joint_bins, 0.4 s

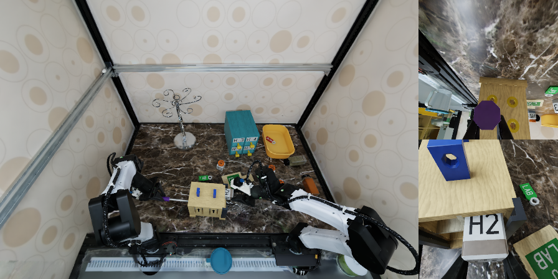R joints 38 67 30 -8 -33 -27, 182 -50 113, 13 79 -60, 98 -19 -4, 38. L joints 17 81 54 -82 27 -64, 166 278 119, -14 -53 -84, 99 -9 -10, 17. Camera -137 68 883, 65 0 -76, 0 -100 1

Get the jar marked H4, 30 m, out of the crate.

130 130 122 133 128 130 88 128 128 128 128 128 128 0
